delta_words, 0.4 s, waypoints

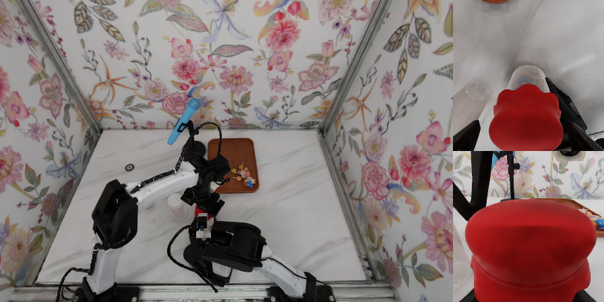R -75 856 394, -2 7 100, 100 -1 2, 64. L -78 793 398, -2 100 -2, 88 0 -47, 93. Camera 894, 0 76 64, 100 0 0

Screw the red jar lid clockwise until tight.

R left 1 tipaway 0 close 18 L right 2 up 1 away 1 tipaway 1 ccw 43 open 1
